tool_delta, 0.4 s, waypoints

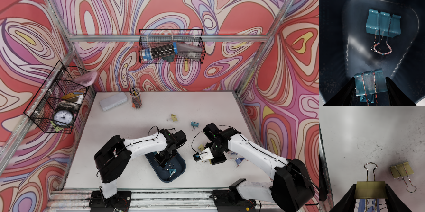R 278 812 303, 0 100 0, -24 0 97, 49. L 30 829 297, 0 100 -2, 72 1 70, 54. Camera 884, 0 77 64, 100 0 0

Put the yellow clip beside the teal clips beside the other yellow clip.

R503494534499500502485 L501503529500501502479
